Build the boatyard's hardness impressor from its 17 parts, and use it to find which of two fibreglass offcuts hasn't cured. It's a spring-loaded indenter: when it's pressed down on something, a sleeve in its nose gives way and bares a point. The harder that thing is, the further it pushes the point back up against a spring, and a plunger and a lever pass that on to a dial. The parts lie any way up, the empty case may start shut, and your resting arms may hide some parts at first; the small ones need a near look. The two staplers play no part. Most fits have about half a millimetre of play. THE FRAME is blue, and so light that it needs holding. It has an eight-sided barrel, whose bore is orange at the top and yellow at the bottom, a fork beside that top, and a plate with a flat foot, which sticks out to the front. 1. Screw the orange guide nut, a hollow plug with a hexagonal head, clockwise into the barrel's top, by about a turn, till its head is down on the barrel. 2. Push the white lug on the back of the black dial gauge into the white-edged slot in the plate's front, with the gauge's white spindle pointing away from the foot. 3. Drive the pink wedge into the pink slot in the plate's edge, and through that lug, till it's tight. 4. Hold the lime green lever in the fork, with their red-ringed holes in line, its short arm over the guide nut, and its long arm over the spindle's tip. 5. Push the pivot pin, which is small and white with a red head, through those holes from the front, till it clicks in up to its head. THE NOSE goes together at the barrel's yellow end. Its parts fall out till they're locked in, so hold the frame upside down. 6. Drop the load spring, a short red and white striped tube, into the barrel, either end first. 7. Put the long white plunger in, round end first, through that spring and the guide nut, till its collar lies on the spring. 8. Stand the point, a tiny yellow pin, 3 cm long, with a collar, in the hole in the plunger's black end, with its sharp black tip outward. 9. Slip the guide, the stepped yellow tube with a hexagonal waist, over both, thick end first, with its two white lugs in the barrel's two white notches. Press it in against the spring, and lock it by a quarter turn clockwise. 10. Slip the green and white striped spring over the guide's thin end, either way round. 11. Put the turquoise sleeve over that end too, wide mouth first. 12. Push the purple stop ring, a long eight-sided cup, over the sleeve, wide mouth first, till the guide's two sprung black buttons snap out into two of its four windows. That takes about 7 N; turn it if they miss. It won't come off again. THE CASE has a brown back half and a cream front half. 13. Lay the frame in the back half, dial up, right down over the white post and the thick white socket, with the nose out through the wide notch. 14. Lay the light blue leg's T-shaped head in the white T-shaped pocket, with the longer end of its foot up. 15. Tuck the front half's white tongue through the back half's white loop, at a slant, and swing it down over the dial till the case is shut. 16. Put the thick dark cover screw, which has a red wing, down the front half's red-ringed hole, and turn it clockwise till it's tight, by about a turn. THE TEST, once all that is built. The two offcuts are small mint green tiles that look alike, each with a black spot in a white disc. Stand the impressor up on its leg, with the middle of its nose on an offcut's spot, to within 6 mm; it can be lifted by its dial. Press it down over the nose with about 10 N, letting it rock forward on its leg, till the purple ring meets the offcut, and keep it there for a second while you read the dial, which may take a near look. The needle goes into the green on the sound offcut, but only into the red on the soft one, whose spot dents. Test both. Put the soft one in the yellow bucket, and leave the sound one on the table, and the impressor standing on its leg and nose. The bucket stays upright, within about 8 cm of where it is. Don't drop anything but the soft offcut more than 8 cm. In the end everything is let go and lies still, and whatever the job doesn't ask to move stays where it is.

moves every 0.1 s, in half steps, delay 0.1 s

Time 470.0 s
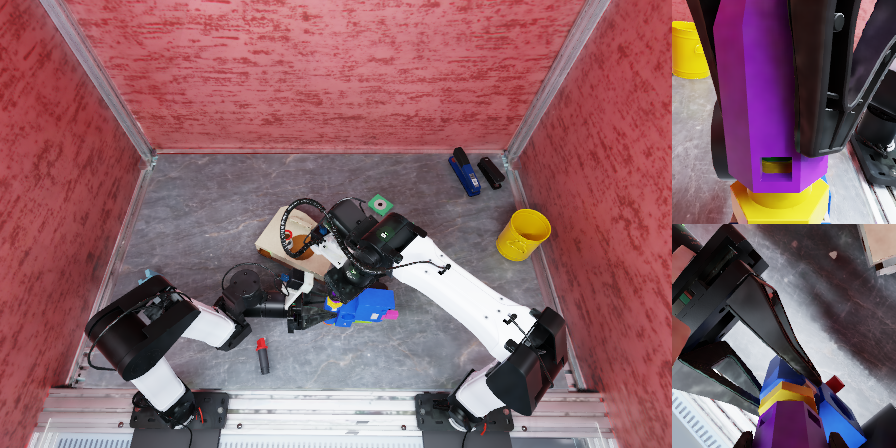C560 R504687318465594499569526568031 L504700315600507500501481402036

R505524488494500493490 L504466507512498490490
R506528486491500492490 L505458509517498487490
R510534483488500489490 L505446511520498484490
R513538480486498487490 L506434513526498480490
